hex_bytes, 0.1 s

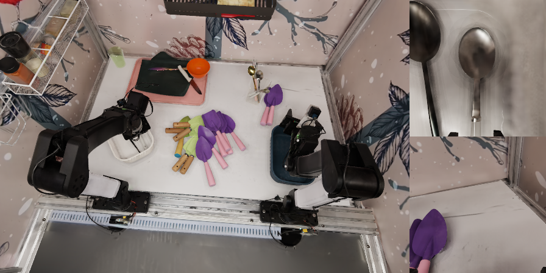R 386 720 460, 32 18 93, 94 7 -33, 88. L -273 785 430, -21 92 34, 86 0 51, 23. Camera 843, 1 89 45, 100 -1 0

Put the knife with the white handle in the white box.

8008008008008008000008868AB7617E385380FBBE
